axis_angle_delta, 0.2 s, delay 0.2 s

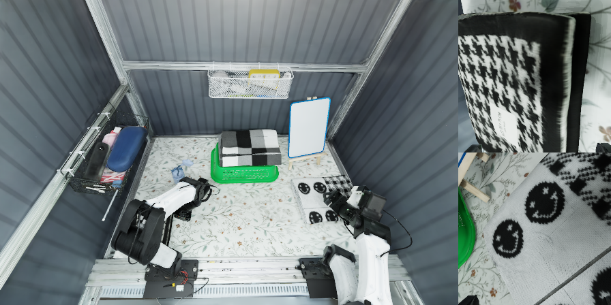R 216 -354 141, 73 0 -68, -48 -71 -51, 80. L 196 331 80, 3 65 -76, -2 -76 -65, 72. Camera -131 90 864, 65 -1 -76, -1 -100 1

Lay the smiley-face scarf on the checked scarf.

right position: -1.6 -2.6 -2.3; rotation: 0.72 0.31 -0.62 23.0; gripper: 8.0
left position: -1.3 1.1 0.3; rotation: 0.79 0.30 0.54 4.2; gripper: 7.2
